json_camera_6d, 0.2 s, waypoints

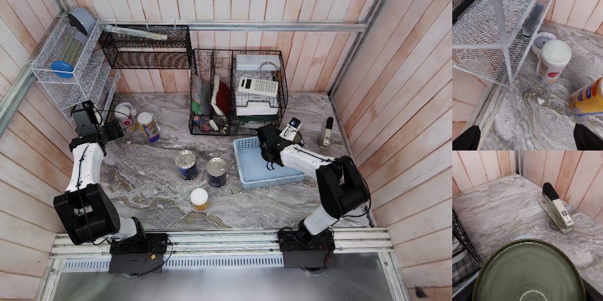R 263 -46 989, 60 -30 74, 74 55 -38, 75. L -460 -78 928, -28 -25 93, 93 -31 20, 87. Camera 948, 1 -53 -85
{"right": {"position": [0.263, -0.046, 0.989], "rotation": [0.295, -0.776, -0.558, 0.742, 0.554, -0.378], "gripper": 0.075}, "left": {"position": [-0.460, -0.078, 0.928], "rotation": [-0.235, -0.918, -0.318, 0.930, -0.308, 0.199], "gripper": 0.087}}

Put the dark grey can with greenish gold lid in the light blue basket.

{"right": {"position": [0.260, -0.040, 1.008], "rotation": [0.317, -0.754, -0.575, 0.742, 0.575, -0.345], "gripper": 0.058}, "left": {"position": [-0.460, -0.078, 0.928], "rotation": [-0.235, -0.918, -0.319, 0.931, -0.307, 0.199], "gripper": 0.087}}
